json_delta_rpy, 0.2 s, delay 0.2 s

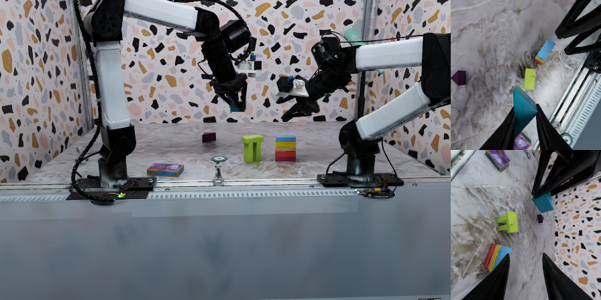R 177 -141 162, 45 69 -57, 66 17 73, 50. L 182 -13 172, 24 -38 -89, -85 -53 0, 28. Camera -866 68 347, 96 -4 -28, -4 -100 0

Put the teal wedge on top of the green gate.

{"right": {"position": {"x": -2.4, "y": 3.7, "z": 9.1}, "rotation": {"roll": 2.9, "pitch": -6.5, "yaw": 3.4}}, "left": {"position": {"x": 3.0, "y": -4.7, "z": 8.7}, "rotation": {"roll": 0.1, "pitch": 0.0, "yaw": -4.0}, "grip": 0.00}}
